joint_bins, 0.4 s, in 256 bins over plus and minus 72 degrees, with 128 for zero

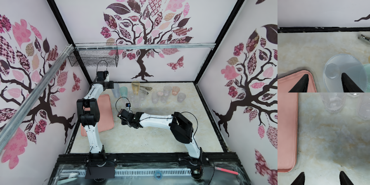R joints 66 120 91 -26 22 51, 271 149 100, 54 32 -77, 22 -95 -24, 53. L joints 1 119 99 -26 7 1, 567 311 166, 70 -8 -71, -5 -100 6, 52. Camera -138 47 896, 64 0 -77, -1 -100 -1

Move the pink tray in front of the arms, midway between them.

132 155 167 118 122 130 132 128 128 128 128 128 128 101
